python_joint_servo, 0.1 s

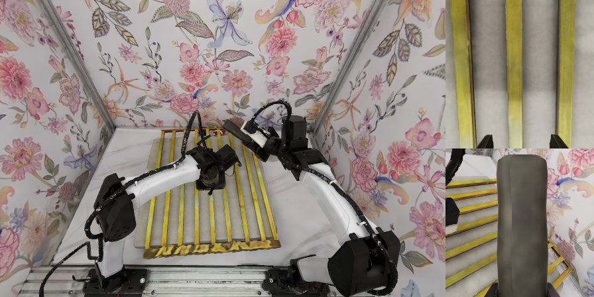R joints 12 78 71 -21 -31 -41, 378 -137 314, 64 65 -40, 76 -50 40, 31. L joints -52 114 101 -65 -14 -55, 300 -7 144, 34 -1 -94, 8 -100 4, 46. Camera -126 -41 842, 66 -1 -75, 0 -100 1
right.servo_j([0.209, 1.353, 1.235, -0.358, -0.535, -0.710])
right.gripper.move(0.031)
left.servo_j([-0.902, 1.984, 1.770, -1.128, -0.249, -0.962])
left.gripper.move(0.046)

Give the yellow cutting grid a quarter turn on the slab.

right.gripper.move(0.000)
left.servo_j([-0.879, 2.002, 1.688, -1.032, -0.242, -0.939])
